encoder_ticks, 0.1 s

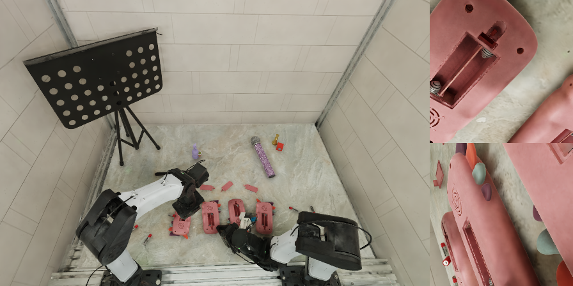R joints 70 99 17 47 21 104, 171 0 32, 59 61 -53, -37 -38 -85, 0. L joints -38 96 62 -53 4 -76, 223 109 71, -1 -10 -99, 61 -79 7, 0. Camera -106 53 902, 63 -4 -78, -3 -100 3
2846,3171,2242,2583,2282,3236,0,1614,3139,2751,1448,2097,1179,0

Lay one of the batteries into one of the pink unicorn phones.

2846,3171,2242,2583,2282,3236,0,1622,3135,2749,1444,2100,1177,0
